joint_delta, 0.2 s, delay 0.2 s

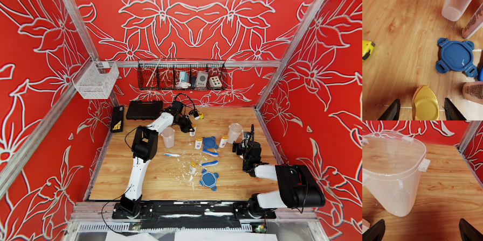R joints 2 82 17 38 9 -5, 358 -321 83, 89 -13 -43, -8 -99 14, 94. L joints -25 134 113 -40 34 43, 471 -8 94, 14 -68 -72, -97 -23 2, 55. Camera -128 62 873, 65 0 -76, 0 -100 0

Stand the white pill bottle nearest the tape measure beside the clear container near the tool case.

R500500500500500500501 L494503474542493489494
